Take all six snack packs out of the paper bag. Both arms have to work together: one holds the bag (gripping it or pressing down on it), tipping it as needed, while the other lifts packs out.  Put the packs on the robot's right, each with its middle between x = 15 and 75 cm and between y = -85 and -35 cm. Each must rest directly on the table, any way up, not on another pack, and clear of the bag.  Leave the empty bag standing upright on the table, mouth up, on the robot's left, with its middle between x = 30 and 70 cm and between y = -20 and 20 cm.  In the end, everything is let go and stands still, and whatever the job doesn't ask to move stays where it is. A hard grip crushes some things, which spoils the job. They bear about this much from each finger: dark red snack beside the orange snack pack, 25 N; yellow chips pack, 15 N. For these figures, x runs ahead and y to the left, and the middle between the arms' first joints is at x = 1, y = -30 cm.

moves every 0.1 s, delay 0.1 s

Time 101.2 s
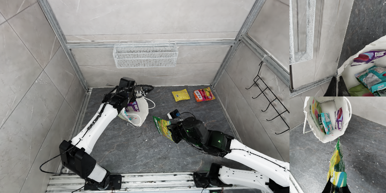C550 R523662335444553564577503564008 L474650387503562579521577439003

R523460520516501507500
R525478520512500501500
R515495523511496494500 L498500499
R504508526510493489500 L498499499
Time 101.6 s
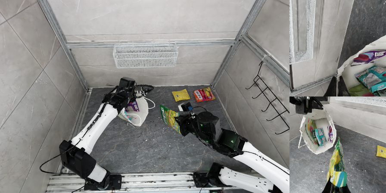C550 R532652342447542574581499559008 L474650387502562579521577439003

R497512523509492489500 L498499499
R491516529510493488500 L496498497501499498498
R487517532511493487500 L494498495502498497498
R486514533512494489500 L494498494503498497498
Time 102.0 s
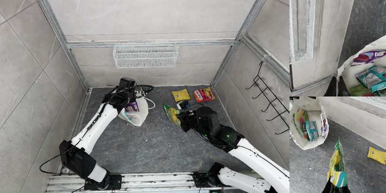C550 R535658349451547574577483561008 L473650387502561579521577440003

R487515537513494488500 L493497493503498497498
R488514539514495488500 L492497493504497496498
R489510537514495489500 L492497493503497496498
R489512539514495488500 L491497493503496495498
